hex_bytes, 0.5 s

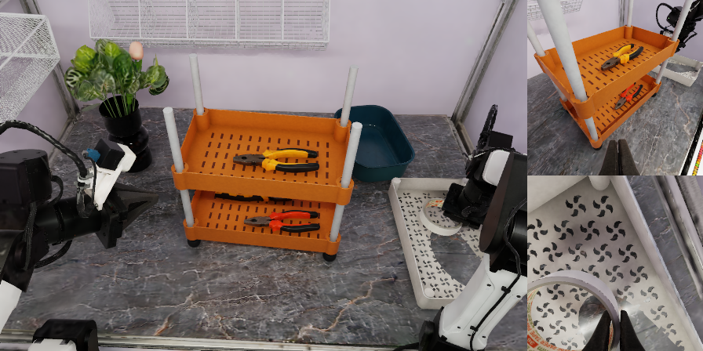R 440 722 559, 16 95 26, 86 -1 -51, 8. L -180 502 431, 73 34 60, 63 0 -77, 0. Camera 768, 0 72 69, 100 -1 0

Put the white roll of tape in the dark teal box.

7F980880D80180E819FFF800800800800800800FFF
